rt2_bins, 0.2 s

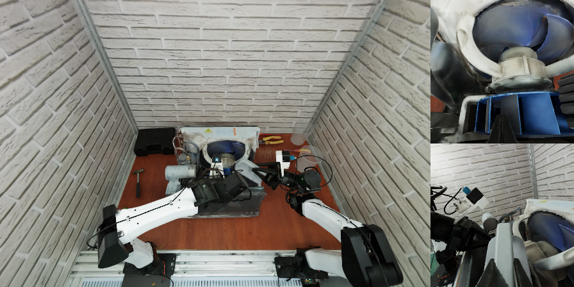R 282 -106 292, 26 95 15, 95 -23 -21, 16. L 267 44 247, 81 1 -58, 2 -100 2, 0. Camera -95 53 861, 66 0 -75, 2 -100 2

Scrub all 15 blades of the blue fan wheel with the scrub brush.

0 128 128 127 128 129 128 255 129 129 130 128 124 130 255
